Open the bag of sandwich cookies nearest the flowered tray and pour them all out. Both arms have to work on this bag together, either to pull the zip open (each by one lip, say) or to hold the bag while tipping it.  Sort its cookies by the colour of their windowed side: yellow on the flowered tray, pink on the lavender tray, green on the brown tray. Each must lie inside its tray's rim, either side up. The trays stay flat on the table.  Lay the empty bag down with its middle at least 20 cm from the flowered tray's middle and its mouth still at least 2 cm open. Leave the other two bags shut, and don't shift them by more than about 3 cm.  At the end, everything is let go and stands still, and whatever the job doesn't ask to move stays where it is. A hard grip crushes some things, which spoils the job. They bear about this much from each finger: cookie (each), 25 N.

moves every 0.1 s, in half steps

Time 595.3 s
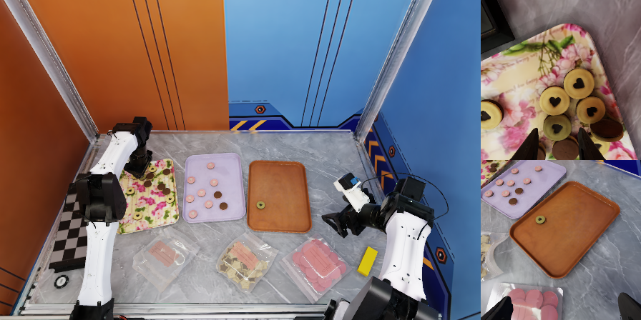C550 R567673353449564558575500567093 L402711412477597510522495597036

L510498497
L510498497
L510498497
L510498497
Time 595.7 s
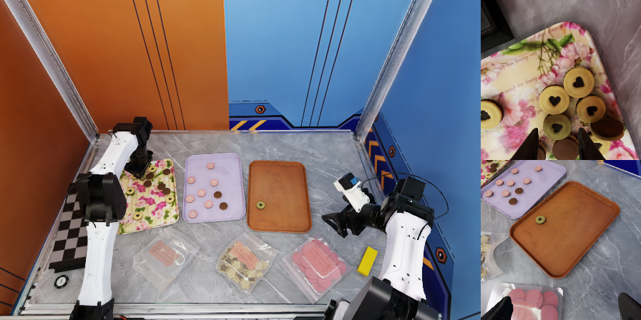C550 R567673353449564558575500567093 L402711412477597510523495597036

L508498497
L504498499
hold
hold
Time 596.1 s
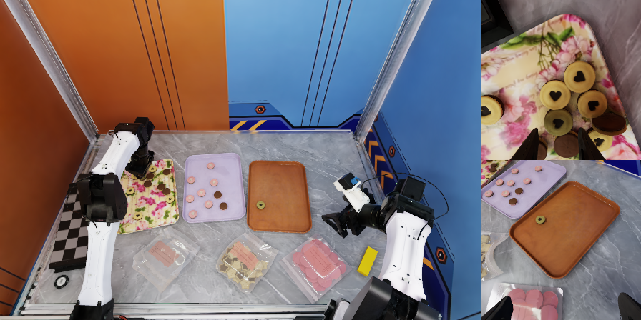C550 R567673353449564558575500567093 L403711411477597510524496597036

hold
hold
hold
hold
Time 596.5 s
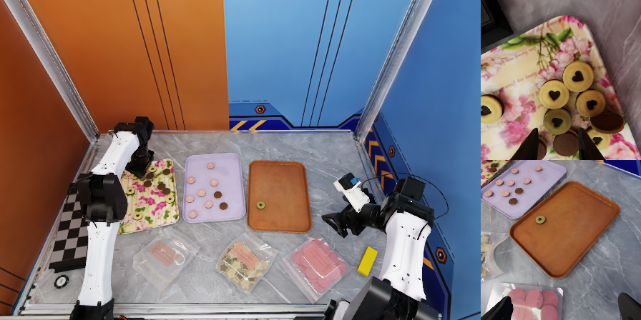C550 R567673353449564558575500567093 L403710411477597510524496597036

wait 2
L497508500
L497516500
L497524500
L500534500
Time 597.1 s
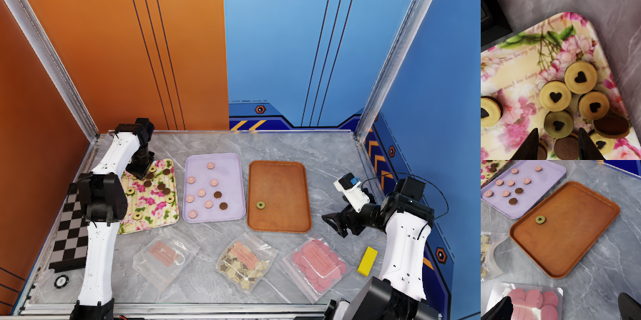C550 R567673353449564558575500567093 L403713411477597509524497597036

L500528503
L499520506
L499510506
L499504506
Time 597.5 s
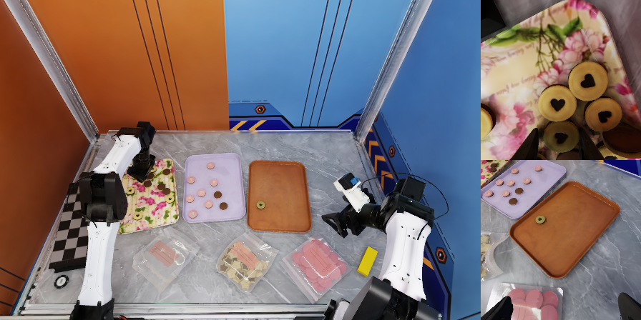C550 R567673353449564558575500567093 L403716411477597508524497597036

L499498506504500499495
L499496506504500499495
L499496506504500499495
L501496504503500500495
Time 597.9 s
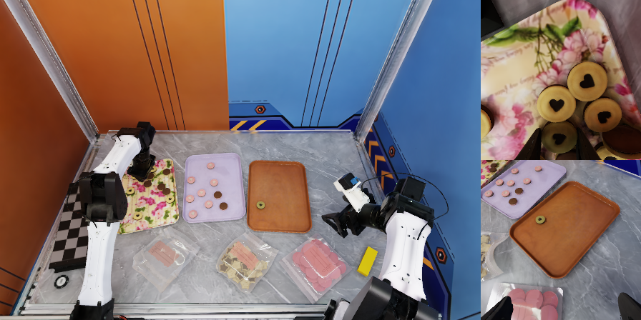C550 R567673353449564558575500567093 L403716411477597509524497597031

L501498504503500500495
L501496504
hold
hold
L500486500
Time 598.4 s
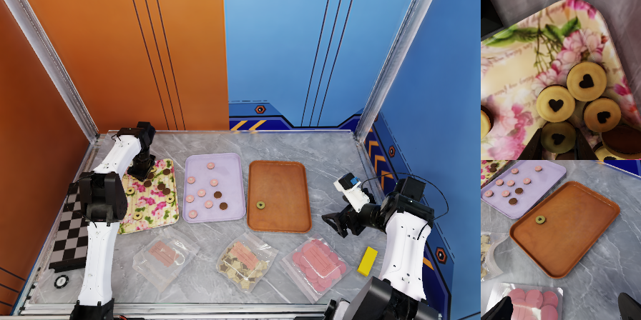C550 R567673353449564558575500567093 L403716411477597509524497597029

L500474500
L500448500
L500422503
L499434498
L499474486493498500500
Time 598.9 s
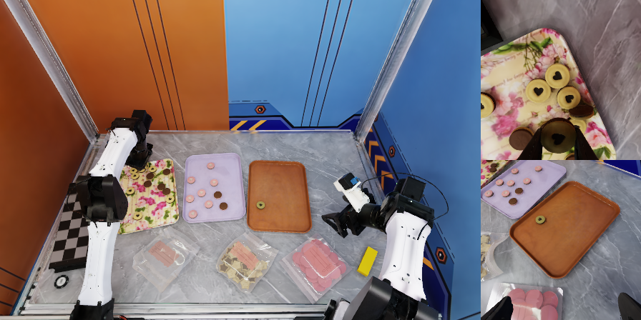C550 R567673353449564558575500567093 L404704415478596517524488596029

L497516470483498500500
L498524474483500500500
L498518481488500501500
L500514487490500500500
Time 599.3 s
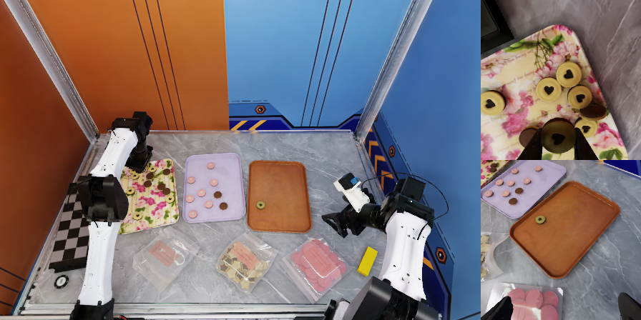C550 R567673353449564558575500567093 L404705413477597512524494597029

L500508490494500499500
L500506493
L501502494
hold
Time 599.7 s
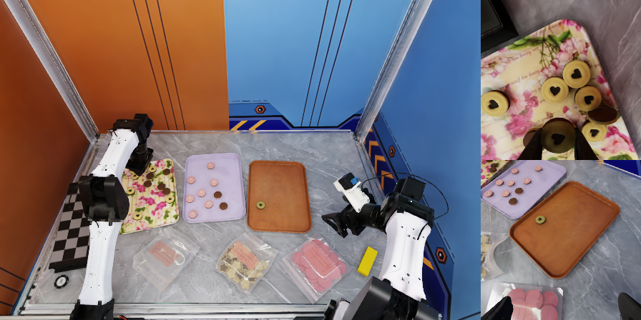C550 R567673353449564558575500567093 L404707411477597509524497597029

L500492503
L500492503
L500492503
L500492503
L500492503
L500492503
L501492502
L512490489503508500500
L523488473504516502500
L554478455510534503500
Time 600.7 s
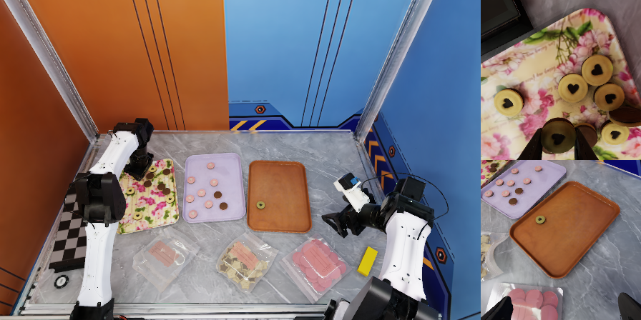C550 R567673353449564558575500567093 L404709405477597504527502596029

L585464460518552501500
L626464469526574501500
L651470482528588501500
L659484486526594501500
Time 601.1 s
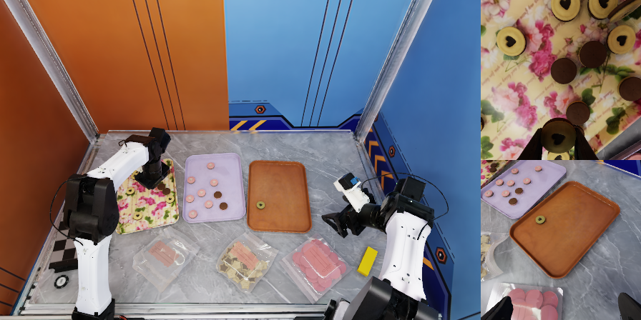C550 R567673353449564558575500567093 L424705394481597517560497580029

L659492489524596502500
L660492484523596501500
L662488480523600501500
L671482478523602501500
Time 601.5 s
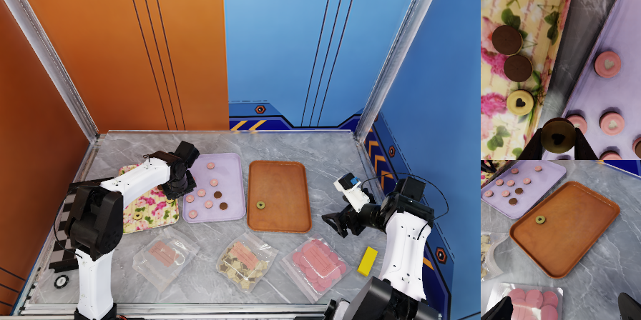C550 R567673353449564558575500567093 L449706387493595530591495540029

L675480474523604501500
L671482472521602502500
L665486470520598500500
L665486467520598500500
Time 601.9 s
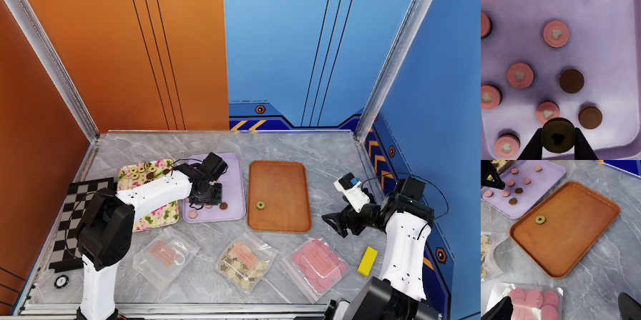C550 R567673353449564558575500567093 L475705380509593535599494489029

L672488467518602501500
L676492469518600501500
L676500472517598500500
L650526471514584502500
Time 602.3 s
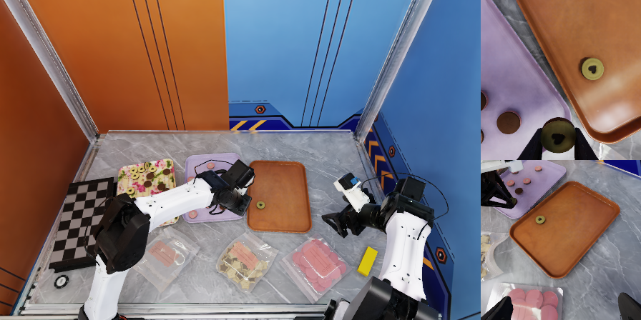C550 R567673353449564558575500567093 L501702373526591533582497443029

L628546475511570502500
L589560486508544501500
L562566496506526498500
L539550506505512496500
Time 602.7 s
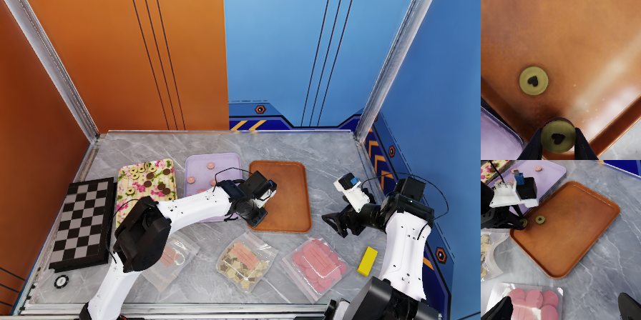C550 R567673353449564558575500567093 L513710368530591528566501425029

L530536510505506494500
L523526511504504495509
L517524510502504496509
L513526508500502497506
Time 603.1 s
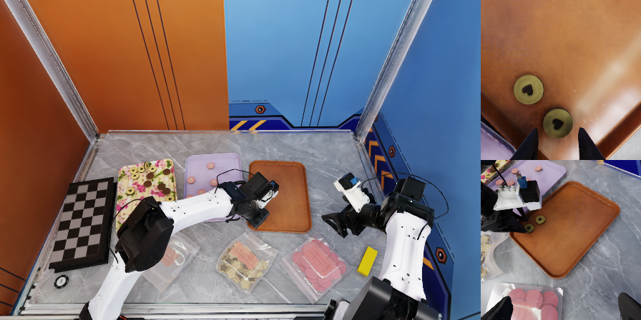C550 R567673353449564558575500567093 L515711369532590529565501424037

L513526508
L514526505
L514526505
L511522504
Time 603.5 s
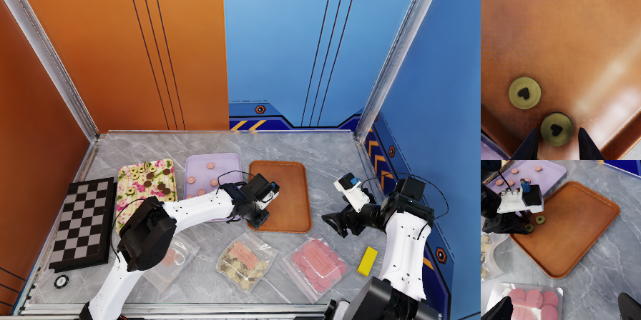C550 R567673353449564558575500567093 L515714369532590528565501424037

L508510504
L506498505
L505494504
L503496500
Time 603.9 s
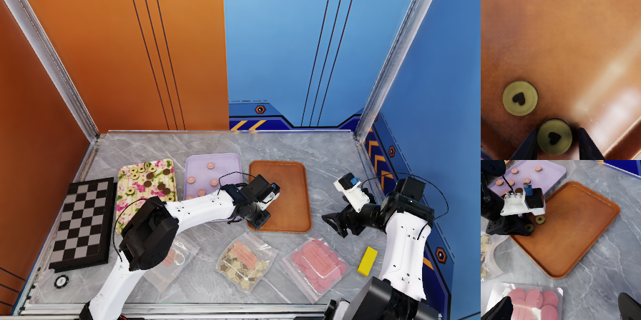C550 R567673353449564558575500567093 L516715369533590528565500424037

L501496502
hold
hold
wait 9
L499486498
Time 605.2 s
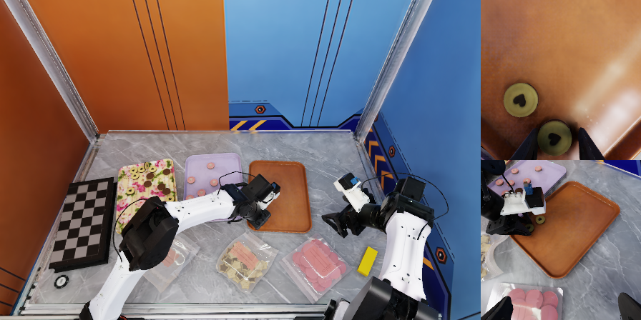C550 R567673353449564558575500567093 L517714370533590529565500424037

L499472498
L499454498
L498440497
L483448500
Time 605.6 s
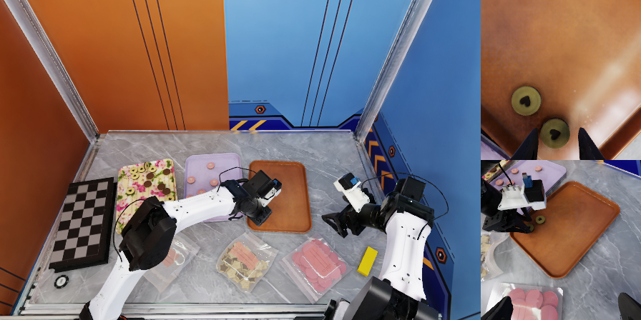C550 R567673353449564558575500567093 L517710370533590529565500424037

L465458503
L426464510497496502500
L391460524495490504500
L355464536492482506500
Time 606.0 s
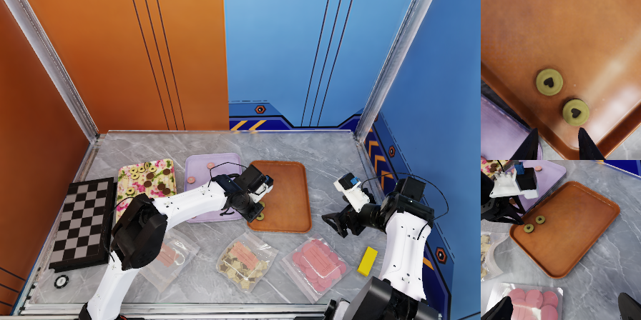C550 R567673353449564558575500567093 L507707373531591527567500426037

L344468541490478507500
L339480535487478510500
L340486526484478512500
L335490523481478512500
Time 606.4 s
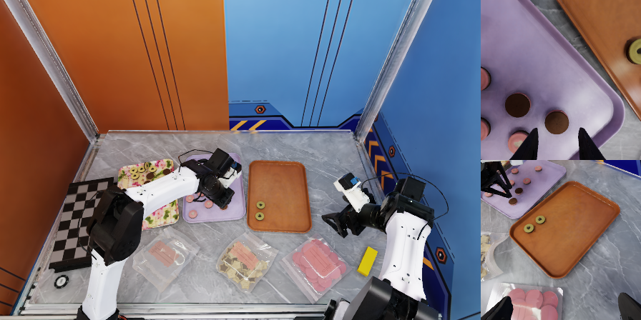C550 R567673353449564558575500567093 L482705382522594526577499436037

L329490522481476512500
L328490520481476512500
L333490517481478512500
L342490512481480512500
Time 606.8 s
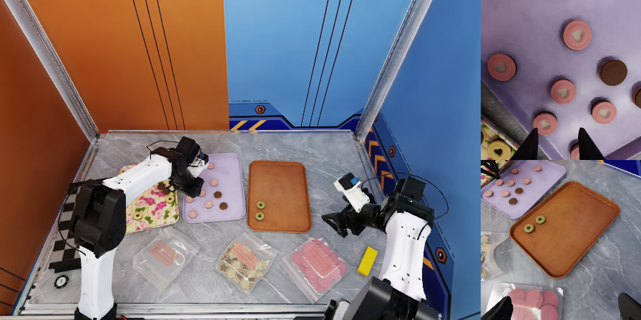C550 R567673353449564558575500567093 L454706389513597520586499450037

L349488515481482512500
L366494517486486508500
L376510517486490508500
L408532501485496506500
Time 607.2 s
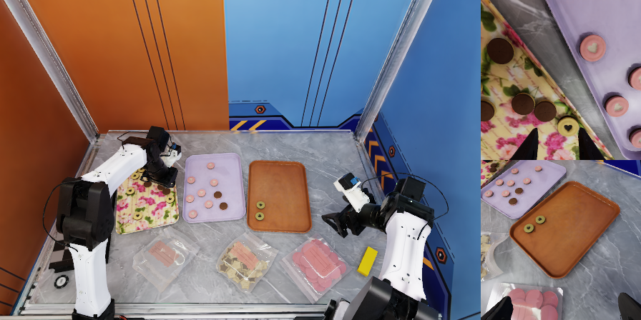C550 R567673353449564558575500567093 L432703396508598518591500459037

L438538494486502505500
L470526487490504503500
L490514487494504502500
L499512486493504500500
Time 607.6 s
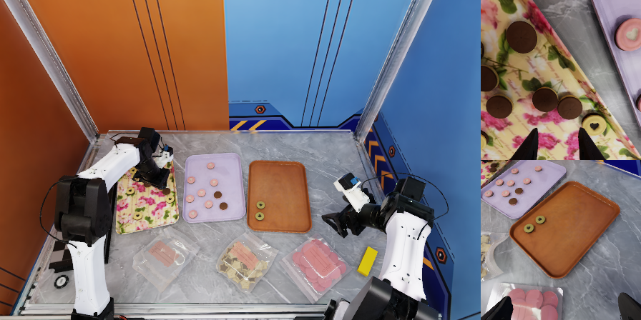C550 R567673353449564558575500567093 L426706396507599515591500459037

L499512486493502500500
L499512486493500500500
L499512486493500500500
L500512487
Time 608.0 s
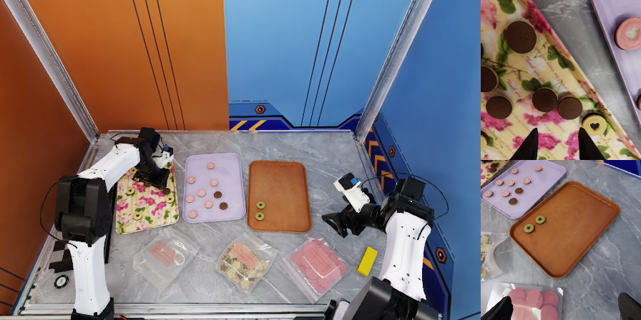C550 R567673353449564558575500567093 L426706396507599515591500459037

L499510488
L500508490
L500506493
L500504493
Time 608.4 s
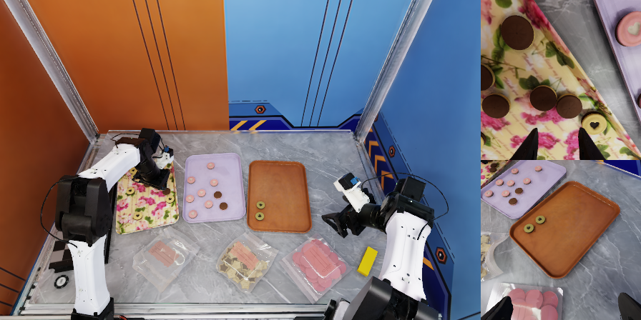C550 R567673353449564558575500567093 L426707395507599514591500459037

L499504496
hold
hold
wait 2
L496498508502510503500
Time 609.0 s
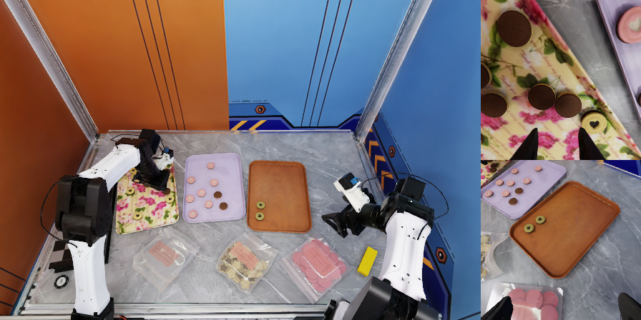C550 R567673353449564558575500567093 L426707395507599513591499458037

L489498516505522506500
L477494532510548513500
L467488552514570519500
L456478568519588526500
